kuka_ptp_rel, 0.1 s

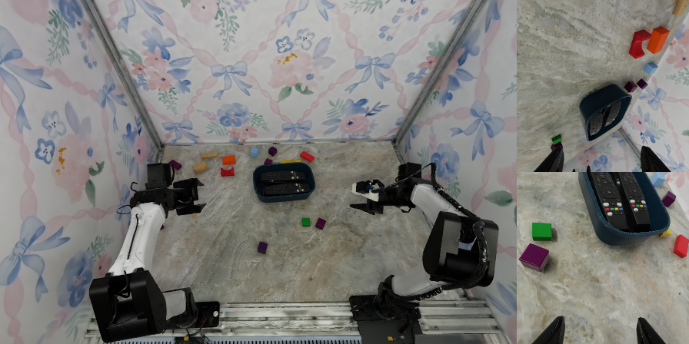R joints -17 89 56 -40 -51 -93, 330 -272 122, 40 68 -61, 92 -25 31, 52. L joints 7 74 59 -41 28 -91, 332 263 179, 54 -41 -74, 83 10 55, 62. Camera -118 68 882, 61 0 -80, -3 -100 -2

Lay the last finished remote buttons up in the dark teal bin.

R: PTP_REL {A1 0.08, A2 0.00, A3 -0.08, A4 0.16, A5 0.14, A6 0.20}
R: GRIP(52.3)
L: GRIP(62.2)
